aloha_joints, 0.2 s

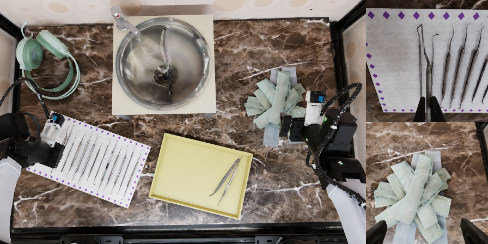R joints -5 89 54 -16 -3 -5, 401 -332 115, 63 0 -78, 1 -100 1, 94. L joints 20 102 68 -54 2 40, 303 408 66, 5 -3 -100, -34 -94 1, 5. Camera 282 2 885, 13 1 -99, -1 -100 -2
[0.354, 1.773, 1.189, -0.948, 0.041, 0.694, 0.06, -0.088, 1.547, 0.936, -0.275, -0.060, -0.087, 1.00]

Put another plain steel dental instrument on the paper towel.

[0.417, 1.840, 1.235, -0.910, 0.055, 0.766, 0.00, -0.088, 1.547, 0.936, -0.275, -0.060, -0.087, 1.00]
